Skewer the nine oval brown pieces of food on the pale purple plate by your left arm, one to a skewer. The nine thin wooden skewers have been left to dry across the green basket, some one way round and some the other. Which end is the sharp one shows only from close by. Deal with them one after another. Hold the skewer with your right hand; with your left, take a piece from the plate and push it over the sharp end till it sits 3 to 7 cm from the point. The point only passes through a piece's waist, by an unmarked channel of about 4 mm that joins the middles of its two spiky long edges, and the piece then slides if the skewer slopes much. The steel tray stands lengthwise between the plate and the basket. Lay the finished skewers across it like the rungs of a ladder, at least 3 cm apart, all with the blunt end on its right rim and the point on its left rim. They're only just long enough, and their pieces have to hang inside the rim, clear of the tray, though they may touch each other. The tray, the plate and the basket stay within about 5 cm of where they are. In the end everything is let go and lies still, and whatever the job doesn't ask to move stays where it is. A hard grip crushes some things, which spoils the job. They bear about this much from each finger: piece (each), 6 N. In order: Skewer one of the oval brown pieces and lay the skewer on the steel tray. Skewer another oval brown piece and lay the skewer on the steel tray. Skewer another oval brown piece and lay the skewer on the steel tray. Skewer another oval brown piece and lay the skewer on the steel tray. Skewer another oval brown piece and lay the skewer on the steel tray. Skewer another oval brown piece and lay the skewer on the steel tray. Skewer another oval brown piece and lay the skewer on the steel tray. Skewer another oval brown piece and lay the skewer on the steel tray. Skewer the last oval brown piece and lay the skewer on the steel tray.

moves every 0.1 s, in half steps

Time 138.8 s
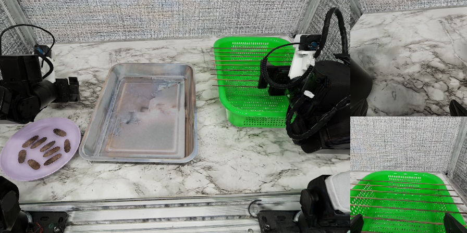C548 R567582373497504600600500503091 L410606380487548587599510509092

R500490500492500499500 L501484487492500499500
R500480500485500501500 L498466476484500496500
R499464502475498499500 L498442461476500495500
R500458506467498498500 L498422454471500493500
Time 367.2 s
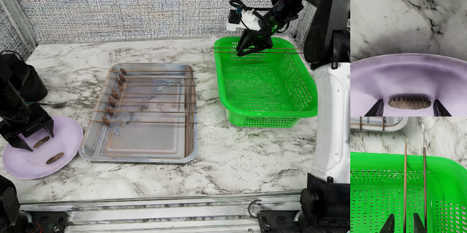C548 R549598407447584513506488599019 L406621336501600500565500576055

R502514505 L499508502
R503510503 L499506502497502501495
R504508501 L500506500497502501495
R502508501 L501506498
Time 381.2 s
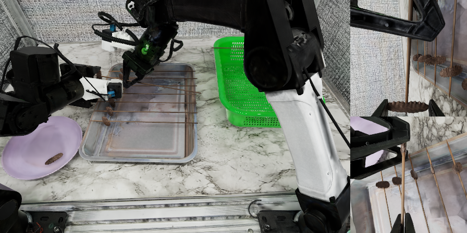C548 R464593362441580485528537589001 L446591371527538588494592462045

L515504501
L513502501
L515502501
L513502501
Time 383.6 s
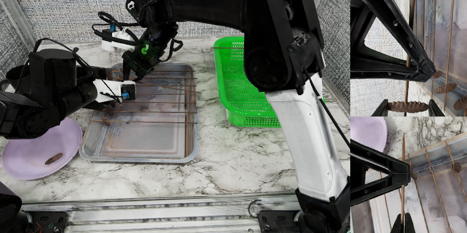C548 R464593363441580485528537589001 L454591369527538589495592462049

L500500500500500500523
L498500499500500500514
hold
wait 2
L491492479497498501500
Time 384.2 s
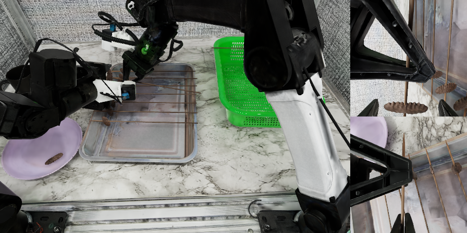C548 R464593363441580485528537589001 L454591369527538589495592462067

L482484457
L465486446486488503500
L447504442474478507500
L433534447458468514500
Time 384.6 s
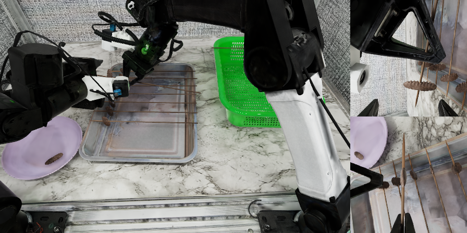C548 R464593363441580485528537589001 L451584362524538589499592461067

L426540453451464518500
L421536453449462517500
L421534449448460514500
L421536444448460514500
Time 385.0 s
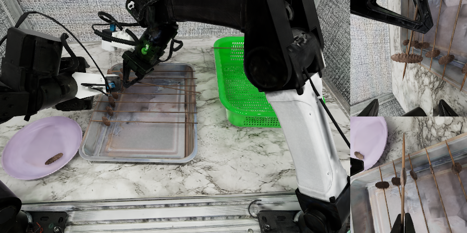C548 R464593363441580485528537589001 L443585358509556582503582443067

L419536444446460514500
L419536444446460512500
L419536442445460509500
L425536439447462505500
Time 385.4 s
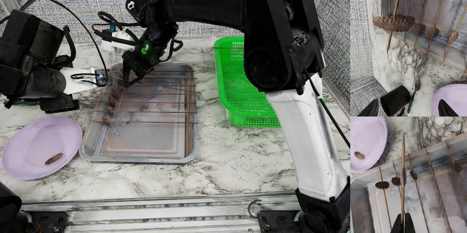C548 R464593363441580485528537589001 L435586353495571571512571430067

L430534437445464503500
L438532438447466499500
L445530436446466495500
L450530434446468490500
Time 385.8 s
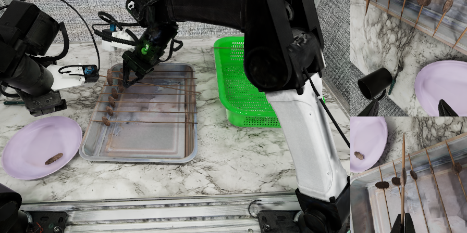C548 R464593363441580485528537589001 L426588349484583553527555421067

L453528433447468486500
L457526432448468485500
L462526432449468483500
R500504483507496498500 L465524433450470479500
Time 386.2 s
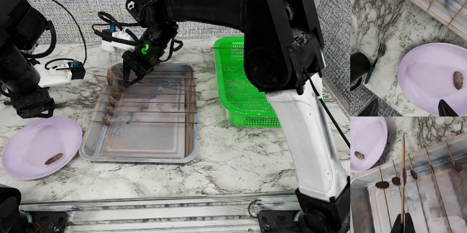C548 R464593362441580485528537589001 L418591343483594529547534419067

R498508467514490497500 L468522432452470475500
R494516442526482495500 L472518434454472474500
R487516433536478494500 L477516436457474473500
R487514456534484496500 L489512444465482478500
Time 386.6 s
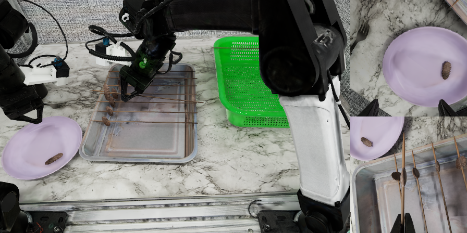C548 R464595349445582484519531593001 L412593339490599512564516425067

R486516465537484499500 L496510447468486482500
R486524469539484500500 L499508451471490480500
R495528473535488498500 L497504456474490484500
R489530472535488498500 L500504461479494488500
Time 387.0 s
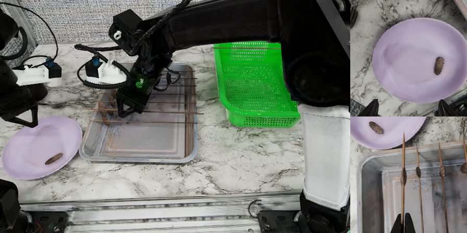C548 R464598341448585489511520597001 L410594336496600505570506429067

R483530477535488503500 L507500464484500492500
R488526491529494502500 L508500467486504492500
R490532503523496502500 L506500468485504494500
R487532517520500503500 L506500468485504494500
